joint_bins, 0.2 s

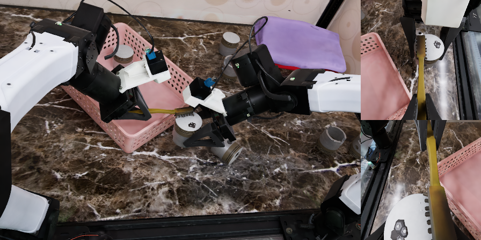R joints 44 81 47 -15 -36 -34, 185 9 130, -4 79 -61, 100 3 -2, 55. L joints -21 69 53 -52 44 52, 193 105 175, 1 -74 -67, -99 -9 9, 10. Camera -251 195 703, 61 -23 -76, -13 -97 19

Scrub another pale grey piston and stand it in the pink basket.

128 127 127 129 129 128 41 129 129 128 128 129 124 0
